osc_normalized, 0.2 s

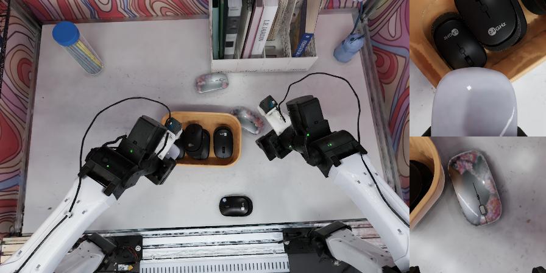R 298 -176 110, 35 25 -90, 57 -82 0, 84. L 235 128 135, 19 -21 -96, -63 -77 4, 56. Camera 131 17 834, 22 -1 -97, -4 -100 0

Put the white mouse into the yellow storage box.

[0.017, -0.046, -0.034, 0.026, -0.028, 0.095, -0.84, 0.020, -0.056, 0.000, -0.003, 0.000, 0.224, 0.65]
